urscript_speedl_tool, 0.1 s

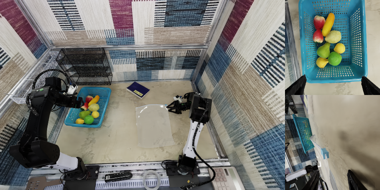R 196 854 528, -89 44 11, 43 90 -12, 46. L -431 632 436, 6 91 41, 99 0 -14, 92. Camera 883, -2 79 62, 100 2 0

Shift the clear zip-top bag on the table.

speedl(in_tool([-0.005, -0.010, 0.019, 0.01, 0.01, 0.04]), a=5) # right
rq_move(126) # right
speedl(in_tool([0.000, 0.000, 0.000, 0.00, 0.00, 0.00]), a=5) # left
rq_move(0) # left
